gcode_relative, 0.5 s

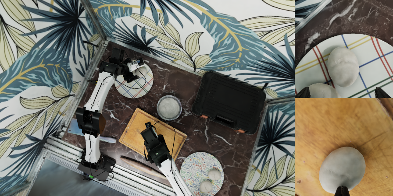R 242 57 71, 5 5 -100, 70 -71 0, 0. L 565 324 76, 41 -40 -82, -71 -70 -1, 82. Camera 331 141 909, 14 6 -99, 42 -91 0

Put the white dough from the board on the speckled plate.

T1 G91 G1 X-2.9 Y-2.9 Z1.8 A0.9 B-1.3 C-0.1 S0.0
T2 G91 G1 X0.1 Y-0.8 Z-1.6 A-0.3 B0.0 C-0.2 S82.4
